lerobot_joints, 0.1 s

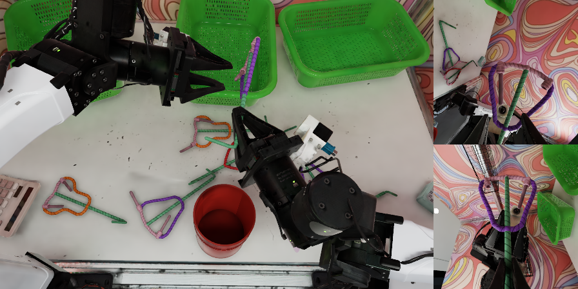R joints 70 60 35 28 43 97, 224 -35 307, 90 44 4, -4 17 -98, 7. L joints -28 89 78 -21 53 -83, 306 -6 301, 9 -95 -31, 35 -26 90, 34. Camera -16 15 690, 45 -3 -89, -1 -100 3
{"right_j1.pos": 70.0, "right_j2.pos": 60.1, "right_j3.pos": 35.3, "right_j4.pos": 27.9, "right_j5.pos": 43.1, "right_j6.pos": 97.1, "right_grip.pos": 7, "left_j1.pos": -27.6, "left_j2.pos": 88.7, "left_j3.pos": 77.8, "left_j4.pos": -20.9, "left_j5.pos": 53.4, "left_j6.pos": -82.7, "left_grip.pos": 37}

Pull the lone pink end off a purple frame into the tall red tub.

{"right_j1.pos": 70.0, "right_j2.pos": 60.1, "right_j3.pos": 35.3, "right_j4.pos": 27.9, "right_j5.pos": 43.1, "right_j6.pos": 97.1, "right_grip.pos": 5, "left_j1.pos": -28.5, "left_j2.pos": 90.4, "left_j3.pos": 77.0, "left_j4.pos": -17.6, "left_j5.pos": 51.9, "left_j6.pos": -84.1, "left_grip.pos": 38}
